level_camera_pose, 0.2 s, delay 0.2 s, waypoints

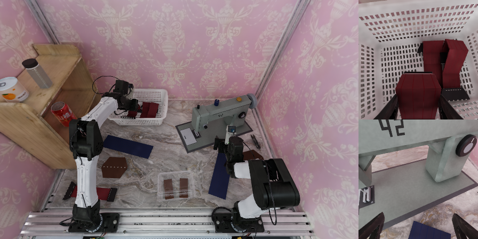R 247 774 503, 4 42 90, 100 0 -5, 95. L -279 740 711, 9 81 58, 99 -1 -14, 53. Camera 867, 0 77 63, 100 0 0
R562693376504542590600500495095 L430685428509581558599499486053

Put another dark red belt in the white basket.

L431687434507575566599501488048
